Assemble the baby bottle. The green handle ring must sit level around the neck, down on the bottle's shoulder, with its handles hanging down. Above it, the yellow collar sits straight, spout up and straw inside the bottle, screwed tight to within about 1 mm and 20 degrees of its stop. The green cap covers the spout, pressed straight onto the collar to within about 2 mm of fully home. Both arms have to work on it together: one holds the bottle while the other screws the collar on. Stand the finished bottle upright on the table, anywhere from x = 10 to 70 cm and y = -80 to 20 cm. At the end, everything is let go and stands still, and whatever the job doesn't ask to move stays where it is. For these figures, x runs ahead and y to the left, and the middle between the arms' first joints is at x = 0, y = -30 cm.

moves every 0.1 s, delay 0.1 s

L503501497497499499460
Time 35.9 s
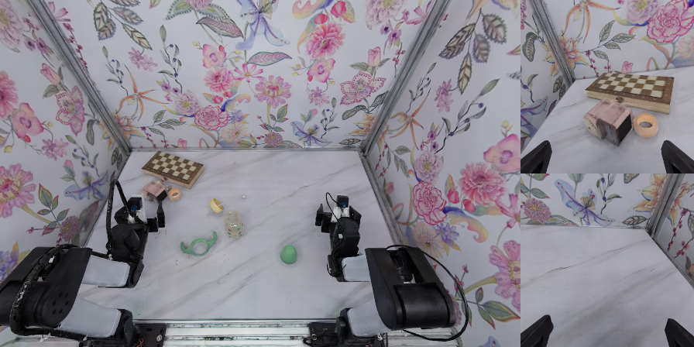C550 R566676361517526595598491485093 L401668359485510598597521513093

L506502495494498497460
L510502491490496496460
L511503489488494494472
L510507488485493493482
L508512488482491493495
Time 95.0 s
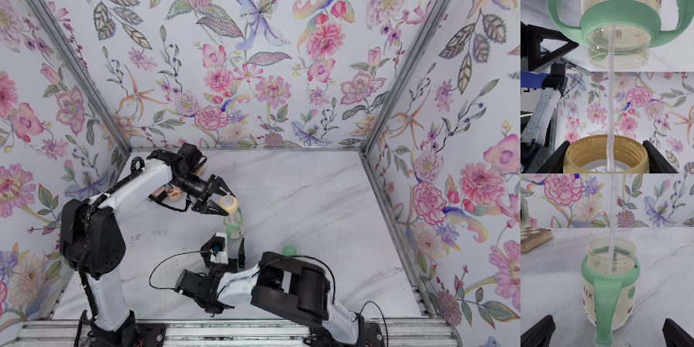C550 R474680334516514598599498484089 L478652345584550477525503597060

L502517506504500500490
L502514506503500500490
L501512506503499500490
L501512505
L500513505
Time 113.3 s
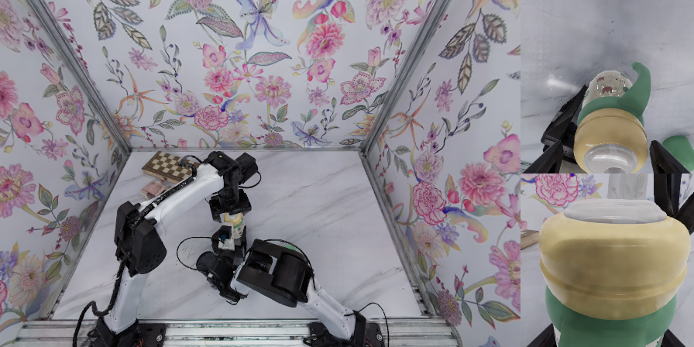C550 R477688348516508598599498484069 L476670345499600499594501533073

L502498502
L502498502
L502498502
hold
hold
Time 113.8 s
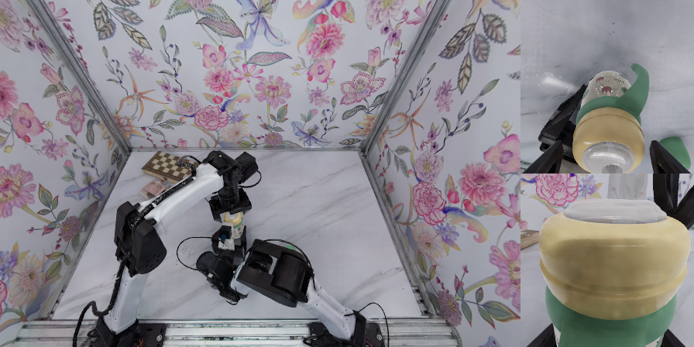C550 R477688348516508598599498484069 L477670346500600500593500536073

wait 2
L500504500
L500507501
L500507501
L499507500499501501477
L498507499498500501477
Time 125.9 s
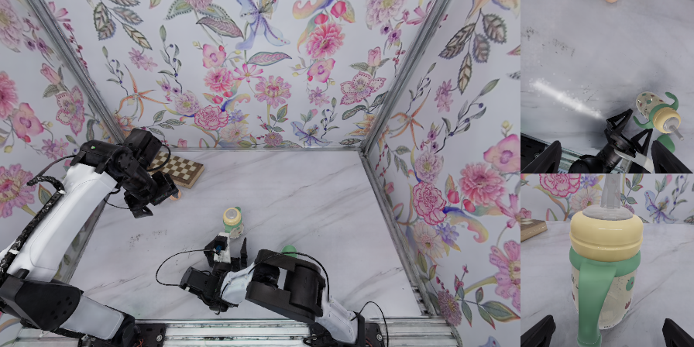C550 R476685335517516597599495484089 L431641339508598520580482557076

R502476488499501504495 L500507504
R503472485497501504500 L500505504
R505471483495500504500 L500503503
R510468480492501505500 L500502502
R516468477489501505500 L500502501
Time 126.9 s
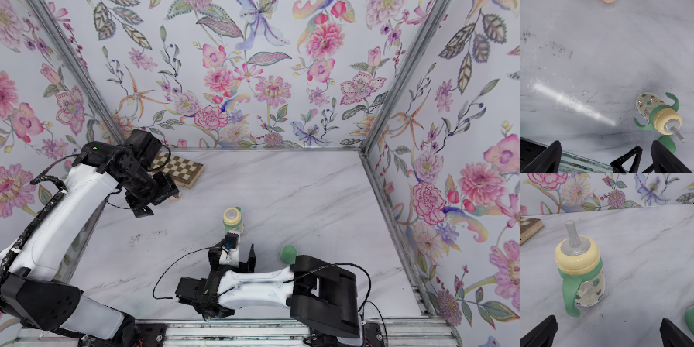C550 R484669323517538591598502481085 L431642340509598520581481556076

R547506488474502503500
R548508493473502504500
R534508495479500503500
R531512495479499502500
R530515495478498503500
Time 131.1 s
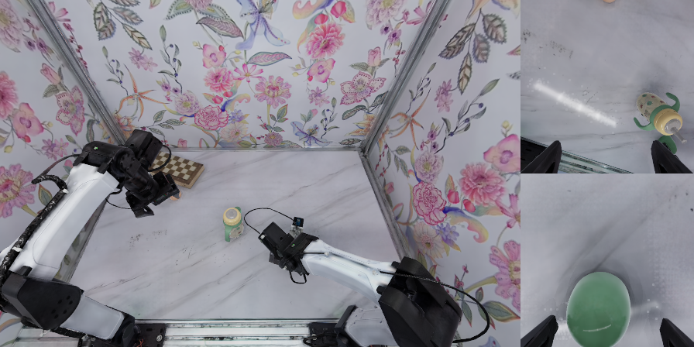C550 R526691324512591539597499474085 L431642340509598520581481556076

R496510507
R497510507
R497510507
R497509506
R496507504
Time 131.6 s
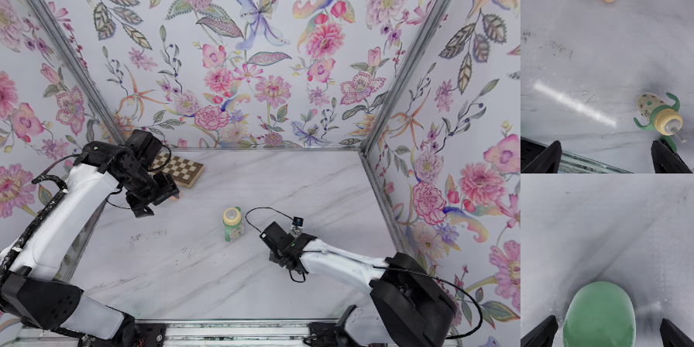C550 R526694325511591540597499474085 L431642340509598520581481556076

R496505503
R496503503
R497503503
R497504502
R498503502
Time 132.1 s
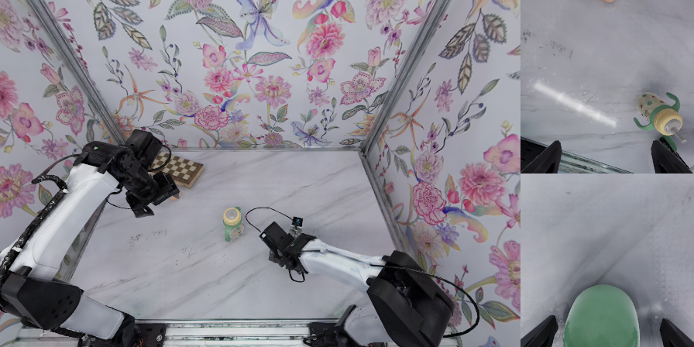C550 R525695326511591540597499474085 L431642340509598520581481556076

R498501501
hold
hold
hold
R500500500499499500464
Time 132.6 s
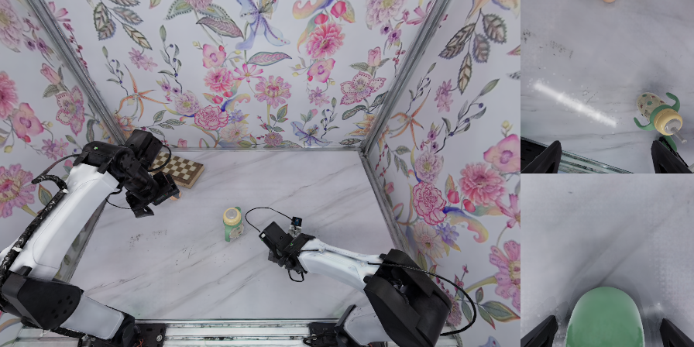C550 R525695326511591540597500474085 L431642340509598520581481556076

R500500500499500500464
R500500500500500499481
R500500501500500499492
R500499501500500499492
R501500501500500499492
R499488501
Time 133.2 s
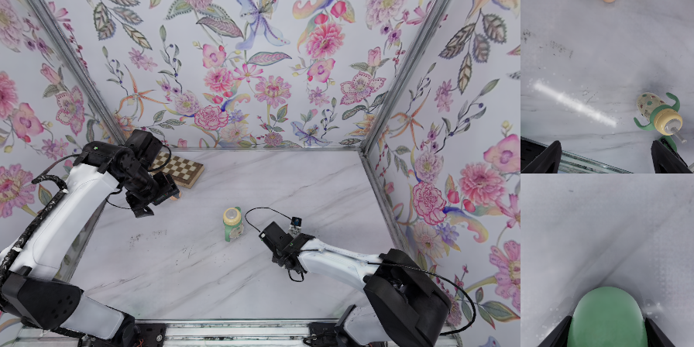C550 R525695326511591540597500475058 L431642340509598520581481556076

R497476501500498500490
R487463504500493500490
R479454506501488501490
R469450506501482501490
R464450503500477500490
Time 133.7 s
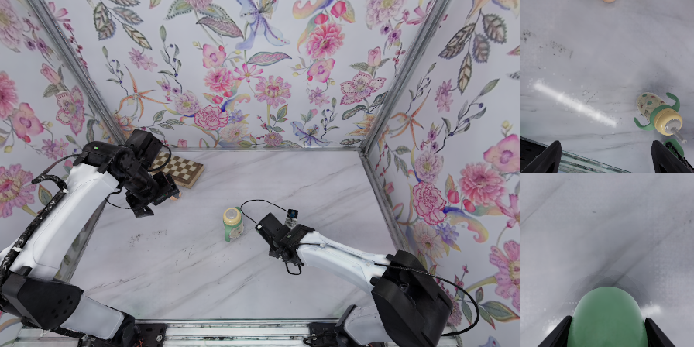C550 R519684330507591541598500482058 L431642340509598520581481556076

R461450502499475499490
R461451502498474499490
R462455502497473498490
R462457501497473497490
R462461500497473497490
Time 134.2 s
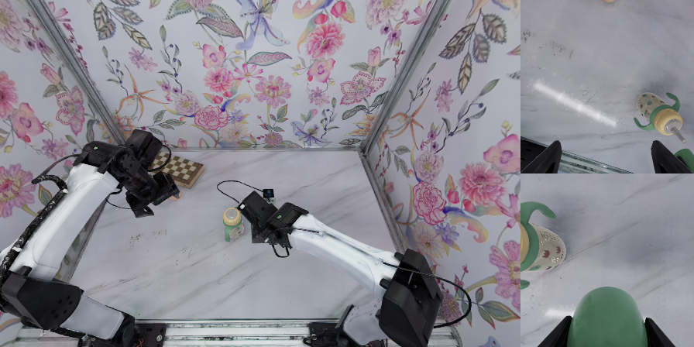C550 R502664334493590543599502512058 L431642340509598520581481556076

R461464499498472497490
R468475497498476497490
R476484496498480498490
R483491495498485498490
R486493496498488499490
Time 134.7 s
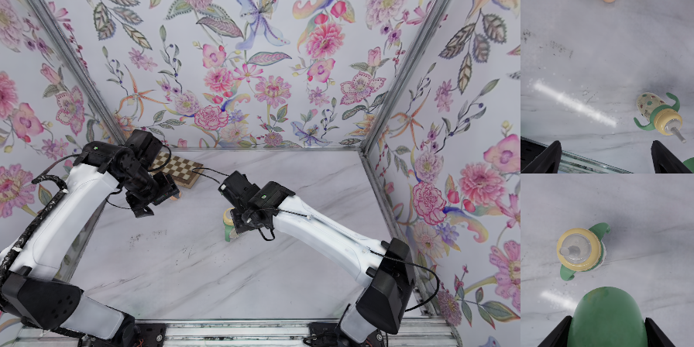C550 R490654336485591539593499537058 L431642340509598520581481556076

R487492497499491500490
R487492497499492501490
R487492497500492502490
R486493498500492502490
R486493498500492502490
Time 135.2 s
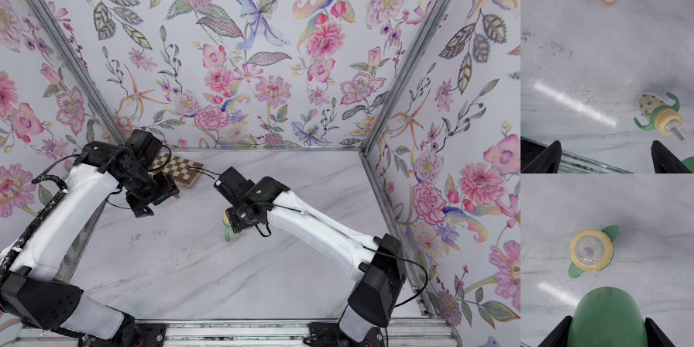C550 R487653336484592536589498545058 L431642340509598520581481556076

R487493498500493502490
R490493498500495502490
R492494497500496502490
R493494497500497503490
R493495497501498503490
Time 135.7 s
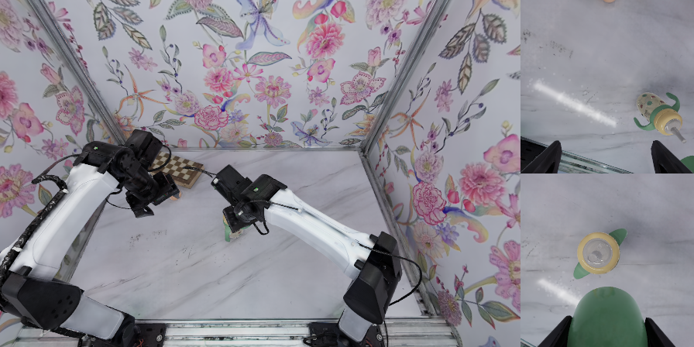C550 R486653337482592535587499548058 L431642340509598520581481556076

R494494497501498503490
R494494498
R496495500
R497495501
R498495501
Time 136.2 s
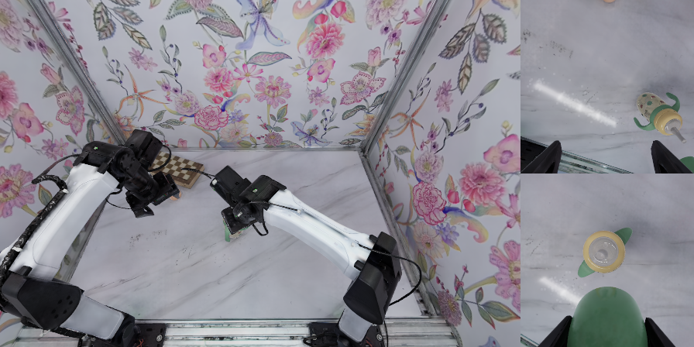C550 R484653336481592534587500550058 L431642340509598520581481556076

R499495501
R499495500
R500496500
R500496500
R501496500
R501497500
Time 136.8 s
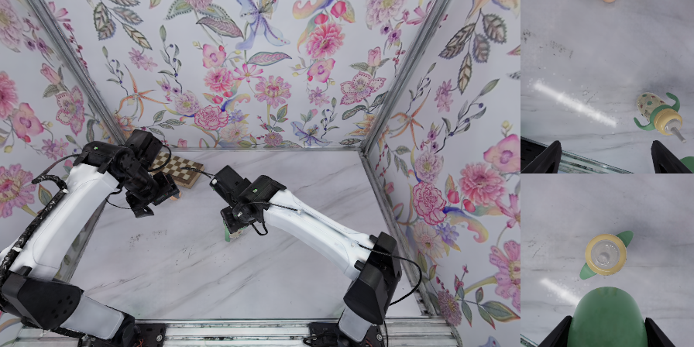C550 R484652336480592535587500550058 L431642340509598520581481556076

R501498500
hold
hold
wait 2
R494501509
R488502517
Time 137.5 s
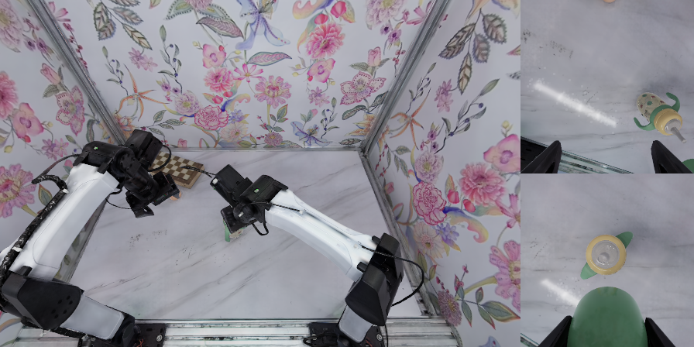C550 R484651336479591536587501550058 L431642340509598520581481556076

R481504525
R480515528497500496490
R485521526495500494490
R491522522495500494490
R498524513495500495490
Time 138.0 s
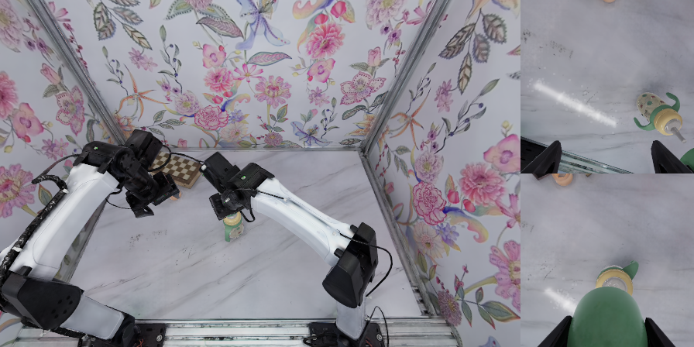C550 R474649346476589538586502551058 L431642340509598520581481556076

R501526507495500495490
R502531504496500496490
R502538503496501496490
R503543503496501496490
R503540503497501497490
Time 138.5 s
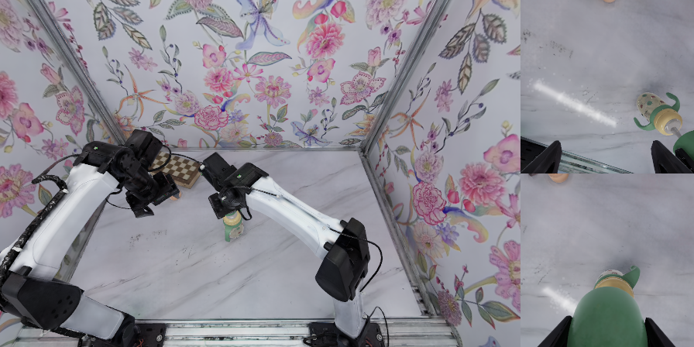C550 R474656347478591536586501551058 L431642340509598520581481556076

R501534504
R501530504
R501526504
R502523504
R502519503
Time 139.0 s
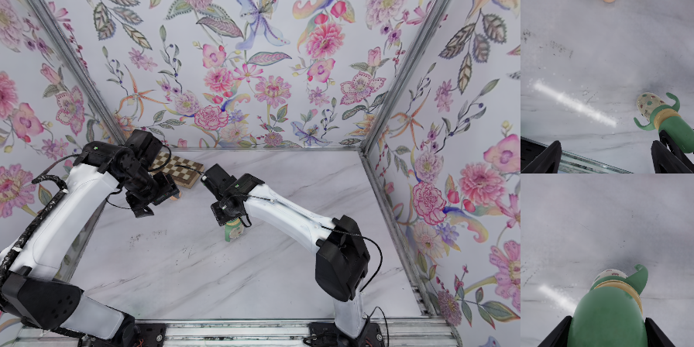C550 R474664347479591536586500551058 L431642340509598520581481556076

R503517502
R507522498496500496490
R510528494493500494490
R512531492492500493490
R514537489490500491490
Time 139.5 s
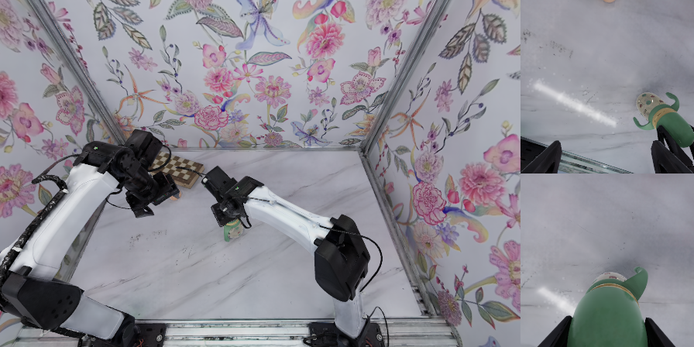C550 R474666348479591537586500551058 L431642340509598520581481556076

R516542486488500489490
R517544485487500488490
R517543485487500488490
R517543485487500489490
R516541485488500489490
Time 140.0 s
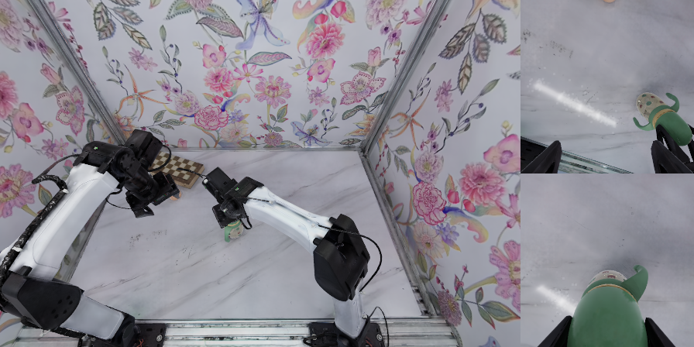C550 R475668347480592534586499551058 L431642340509598520581481556076

R516538487489500490490
R512529491492500492490
R508520495495501495490
R504511499497501498490
R501502503500501501490
R501503502500501500525
R502503502499501500525
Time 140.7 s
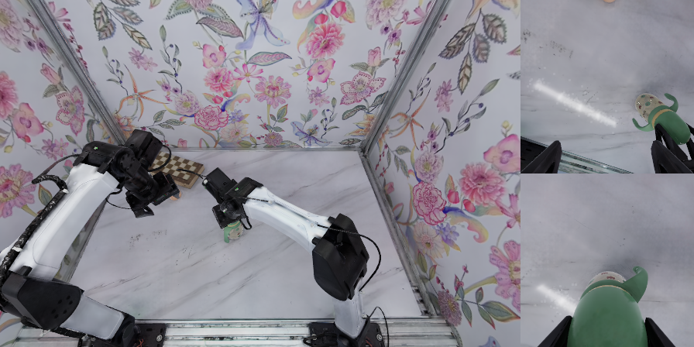C550 R474668348480591535586500551065 L431642340509598520581481556076

R502504501499501500517
R503504501
R503504501
R503504500
R507496493
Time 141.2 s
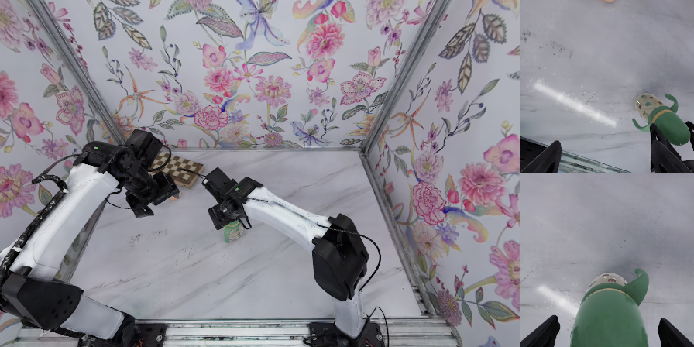C550 R474668348479591535586500551081 L431642340509598520581481556076

R511489486
R516480479
R519475474
R520475471
R519480469497500497500
R518487471497501495500
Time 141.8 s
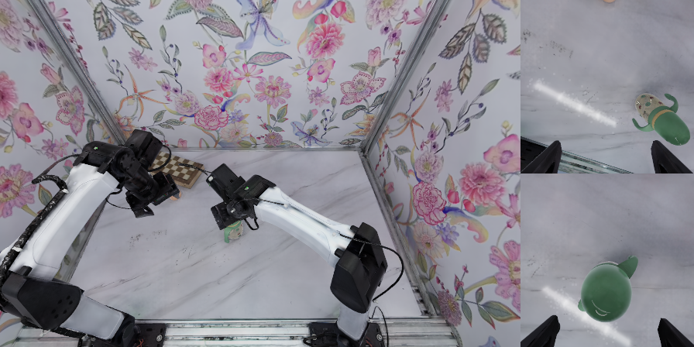C550 R479655341475590537586502551081 L431642340509598520581481556076

R518492474497501495500
R514499482497501495500
R511504489497502495500
R508507493498502495500
R506508495498501495500
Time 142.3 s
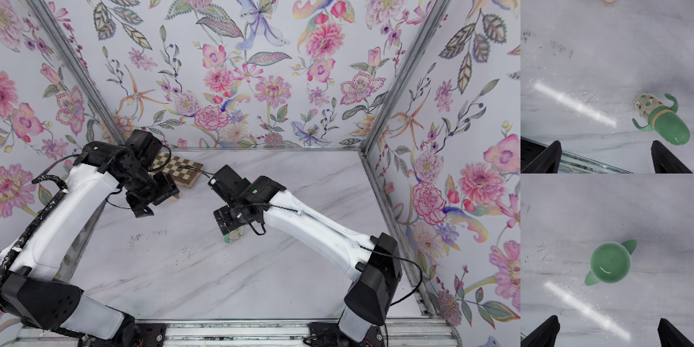C550 R482651336476590536586502551081 L431642340509598520581481556076

R505507496498501496500
R505507496499501496500
R504506497499501497500
R503506498
R502504499
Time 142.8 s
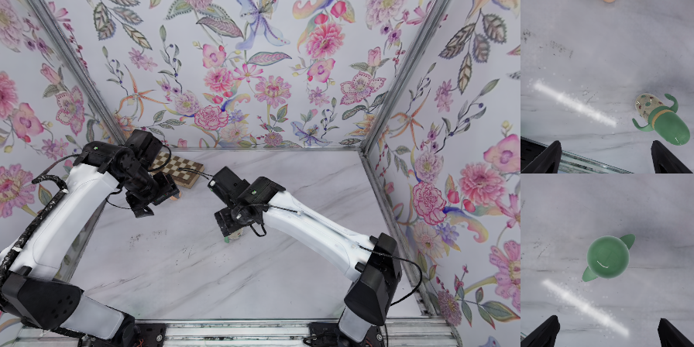C550 R483652335479591535586501550081 L431642340509598520581481556076

R501503499
hold
hold
hold
hold
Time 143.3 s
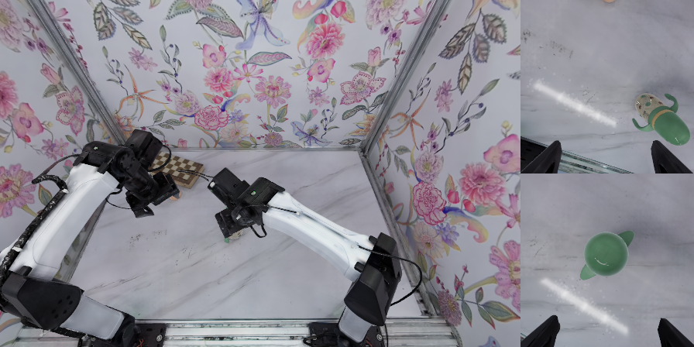C550 R483653335480592535587500550081 L431642340509598520581481556076

hold
hold
hold
hold
hold
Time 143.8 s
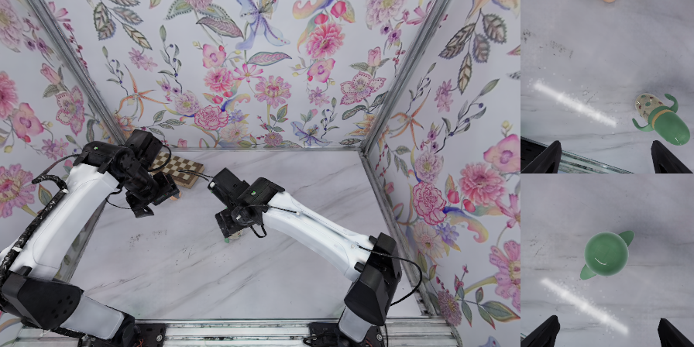C550 R483653335480592535587500550081 L431642340509598520581481556076

hold
hold
hold
hold
hold
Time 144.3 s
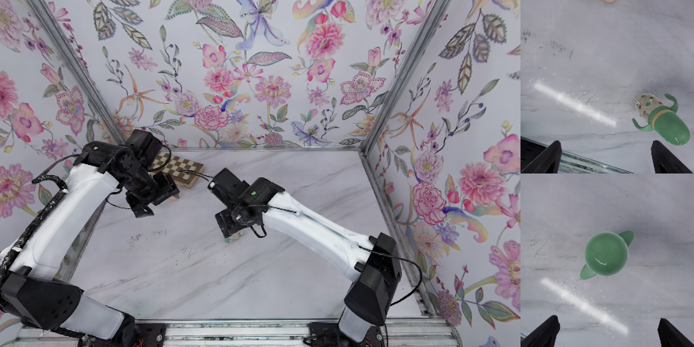C550 R483653335480592535587500550081 L431642340509598520581481556076

done
